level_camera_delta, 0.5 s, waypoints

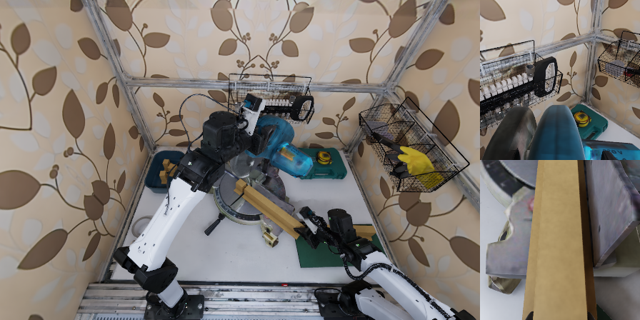R 247 794 335, -58 63 52, 66 0 75, 30. L 76 386 461, 67 12 73, 73 0 -68, 53. Camera 909, 1 76 65, 100 -2 0

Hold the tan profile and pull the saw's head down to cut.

R508488486502500503479 L447506447498498501501
